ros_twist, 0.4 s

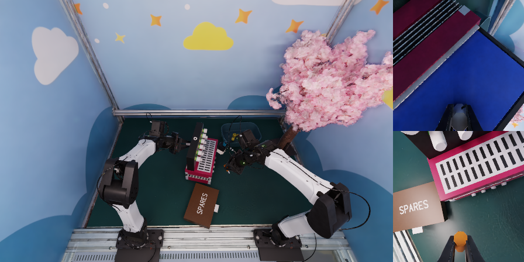R 266 -91 173, 16 48 -87, 83 -54 -15, 14. L 396 96 179, 24 -87 -44, 69 -17 70, 16. Camera -131 65 903, 65 -1 -76, -1 -100 1

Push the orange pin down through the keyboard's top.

right_twist: {linear: {x: 0.083, y: 0.079, z: 0.107}, angular: {x: 0.58, y: -0.31, z: 0.24}}
right_gripper: {position: 0.000}
left_twist: {linear: {x: 0.000, y: 0.000, z: 0.000}, angular: {x: 0.00, y: 0.00, z: 0.00}}
left_gripper: {position: 0.000}
